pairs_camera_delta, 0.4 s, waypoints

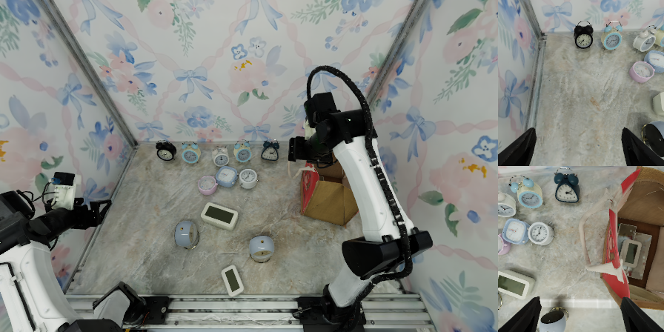R 171 -28 638, -7 21 98, 99 9 5, 76. L -459 108 598, 5 -25 97, 100 6 -4, 81. Camera 796, 0 -63 -78

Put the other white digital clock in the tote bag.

R: position x=-128 y=+93 z=+21 rotation rx=-10.1 ry=-7.0 rz=-7.8 grip=-1 | L: rotation rx=+0.1 ry=+0.0 rz=+0.1 grip=-1
